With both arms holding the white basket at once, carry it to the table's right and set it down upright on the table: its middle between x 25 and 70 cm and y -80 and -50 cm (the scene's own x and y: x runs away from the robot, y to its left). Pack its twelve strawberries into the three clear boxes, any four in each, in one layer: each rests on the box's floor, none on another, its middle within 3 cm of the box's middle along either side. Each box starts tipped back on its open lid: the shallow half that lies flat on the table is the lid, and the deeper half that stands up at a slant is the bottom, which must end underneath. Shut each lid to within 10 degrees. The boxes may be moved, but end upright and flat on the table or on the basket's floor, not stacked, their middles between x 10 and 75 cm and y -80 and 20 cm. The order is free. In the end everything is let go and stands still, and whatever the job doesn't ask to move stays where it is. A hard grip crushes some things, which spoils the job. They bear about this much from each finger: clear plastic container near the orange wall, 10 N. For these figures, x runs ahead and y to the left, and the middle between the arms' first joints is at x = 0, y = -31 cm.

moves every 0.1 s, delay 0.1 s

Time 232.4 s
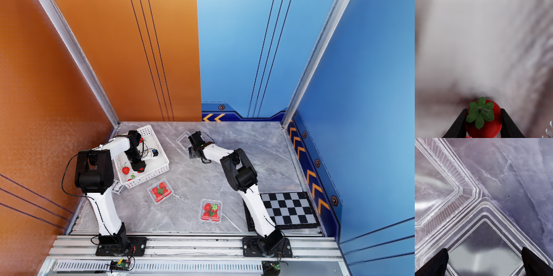C550 R487722408487583555597500523086 L404718376501600498551498414036

R510499476488482495500 L500459500501500500495
R509499476488484495500 L501451498501500500507
R511499474488483494500 L501440497
R511499477489487495500 L501448498
R513499476489486494500 L501448494
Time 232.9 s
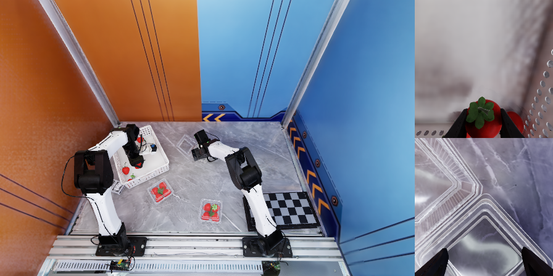C550 R490722405480587544592500540086 L404706378501600499551499414036

R514499475488485493500 L501448491
R515499474488484493500 L501445491
R517499471486482491507 L501456492
R519499468485479490507 L501471489
R520500465484477488500 L502482488
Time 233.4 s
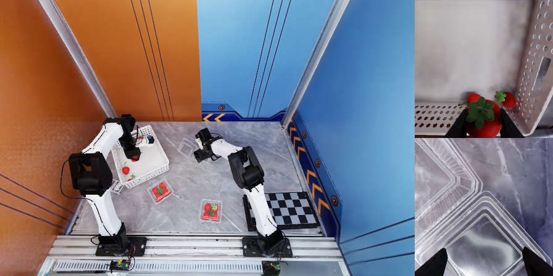C550 R493722401479592534583499556092 L404694378501600499551499414036

R520501463484476486500 L502484492
R518501463484476486500 L501484495
R515500464484475487500 L501484496
R513501467487474490500 L501485498503500500500
R511501467490474492500 L501488500503500500500
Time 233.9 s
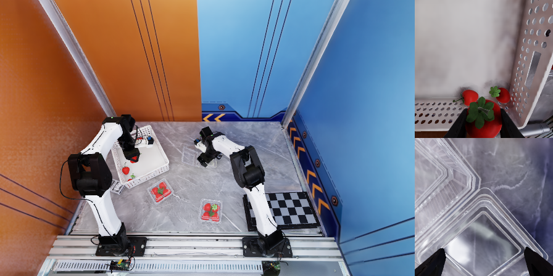C550 R499722392486598516564497577093 L404692376501600497551498414036

R510501466492473495500 L501493501
R509500464494472496500
R509500461494471496500 L501502500
R508500461495471497500 L501502501
R505500463495471497500 L501502501
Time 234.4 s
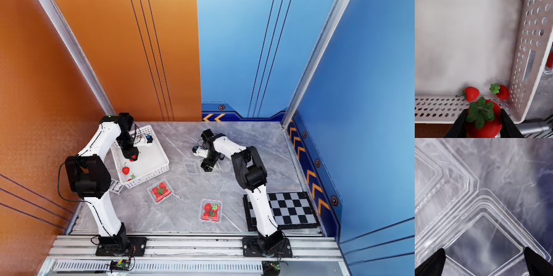C550 R501722385486599509537497593093 L404689376501600499551499414036

R504500462496471497500 L501502501
R502500466496475497500 L500502501
R501500467496478497500 L500502501
R500500474496484498500 L500502501
R501500478495490498500 L500502501
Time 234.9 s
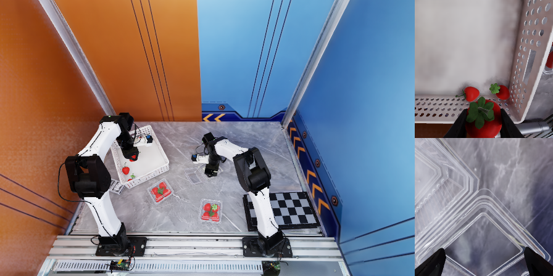C550 R501722378485599506512496599093 L404689376501600499551499414036

R502500481495494498500 L500502501
R502500482495496498500
R502491482495496498500 L500502501
R502483482495497498500
R502479483495497498500
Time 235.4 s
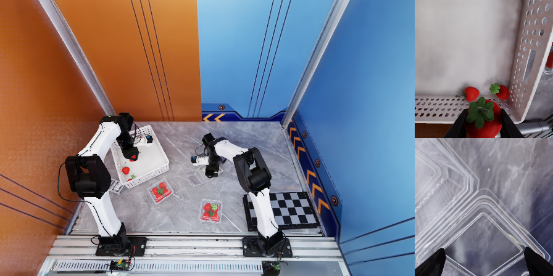C550 R502723376486599504508497600093 L404689376501600499551499414036

R501474488497498499500
R498470494
R496467498
R495467499
R495468499
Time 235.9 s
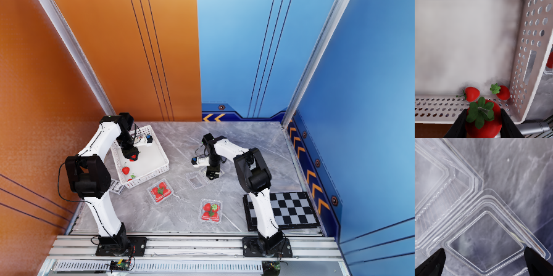C550 R503720373488599499507501600093 L404689376501600500551500414036

R496470498
R496470498
R496472498
R495475499
R496477499502500502500
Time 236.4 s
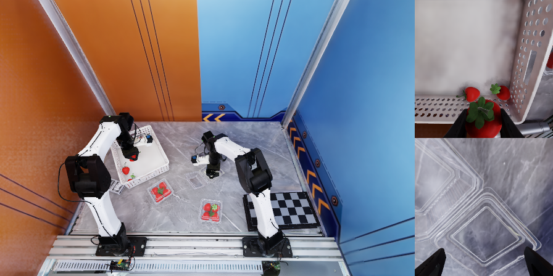C550 R503717373488599499507502600093 L404689376501600500551499414036

R496479499
R495479499502500502500
R495479500502500503500
R495481500502500503500
R497487499
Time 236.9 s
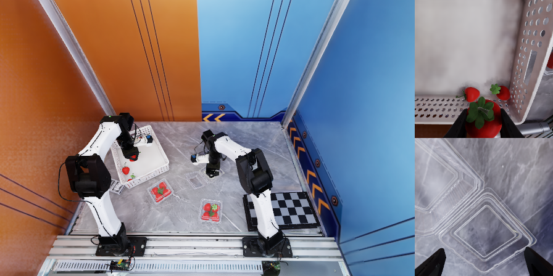C550 R502712374487599501506500600093 L404690376501600499551499414036

R498496498
R499502497
R499504498
R499504499
R499504500
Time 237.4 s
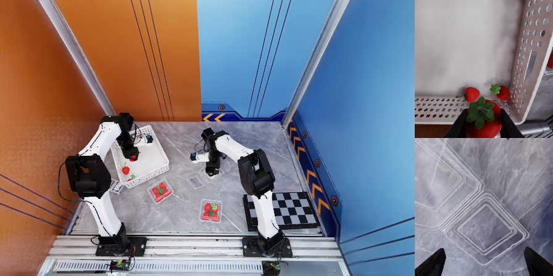C550 R502710373486599501506500600093 L404690376501600499551499414036

R500504500
R500503500
R500503500
R500503500
R500503500
R500503500
R500503500
R500503500
R501503500
R500503500
R500503500
R501503500
R501503500
R501502500
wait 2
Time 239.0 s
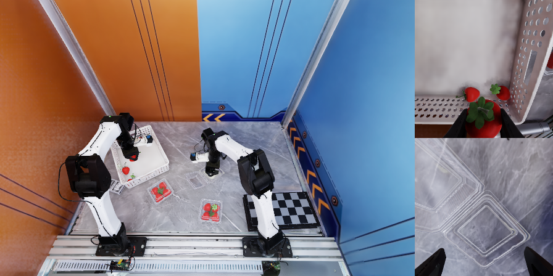C550 R502711373486599501506500600093 L404690376501600499551499414036

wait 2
R504498501498504501495
R507496501496508502495
R512491503493514504494
R517487504491520506494
R521483506490524508494 L513500497500503500500
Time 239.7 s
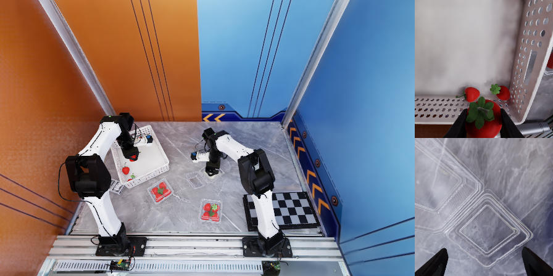C550 R504710373483599498516505599085 L404690376501600499551499414036

R520480506489525508494 L526500495500506501500
R516479504490522508494 L538500492500510501500
R511478503492520508494 L544498491500511502500
R510481501492518507494 L541495491501510502500
R511481500492518507494 L538493491502509503500
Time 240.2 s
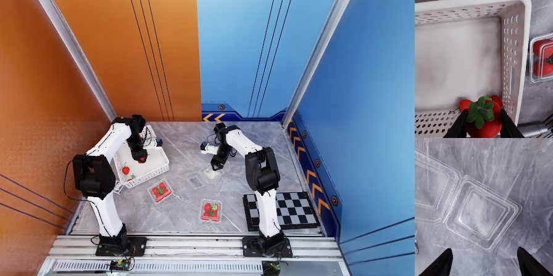C550 R511707376474596492541518589074 L419692374500600497538497408036

R511479502493518507494 L537493491502509503500
R512478504493518507494 L536492490502509504500
R511476504494518508494 L537493490502509504500
R511476504494517508494 L537493491502509504500
R511477503494517508494 L536493493502508504500
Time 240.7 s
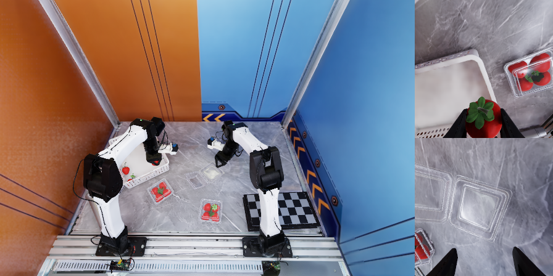C550 R516704377466593489558530576063 L437691370498600497522498402036

R511475503494517507494 L536494494502508504500
R510474504494517507494 L536497493501508505500
R510473504495517507494 L535499492500509505500
R510474504495517507494 L536499493500509505500
R511475503495517507494 L535500493501509505500
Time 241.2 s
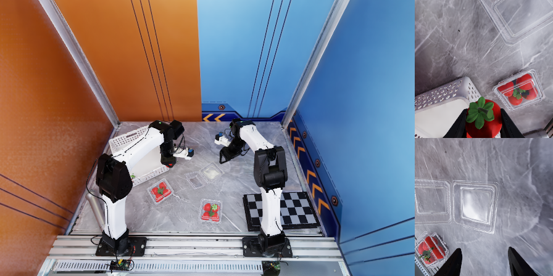C550 R520701378458590488570540560053 L455692367496600498506499400036

R510474503496516507494 L534500493501509505500
R506475503498511506494 L535500492501509505500
R503476502500507504494 L533500493501509505500
R500478501502503503494 L529500494501508505500
R500479501503502503494 L520500494500506505500
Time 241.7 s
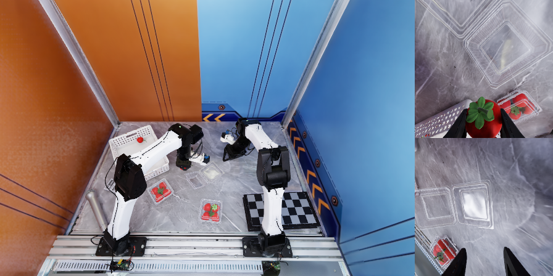C550 R523699379453588488575546547042 L472694364494600500491499400036

R500481501503501502494 L512503496500504505500
R500481501503501502494 L506506497501502505500
R501482501504501502494 L503507498501501504500
R501485501503501501494 L502506500501501503500
R501492501502501501494 L503506501502501503500
